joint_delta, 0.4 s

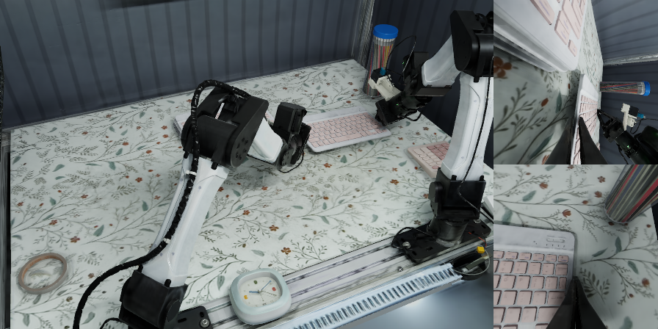R joints -25 106 51 2 -15 -25, 404 -437 14, 62 1 -78, 8 -100 5, 0. L joints -52 138 84 28 -7 -82, 400 -176 27, 64 -63 -44, 16 -45 88, 7. Camera -378 298 712, 69 -29 -66, -38 -92 0

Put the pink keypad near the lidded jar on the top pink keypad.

R440512609363429441500 L485461510493529496493
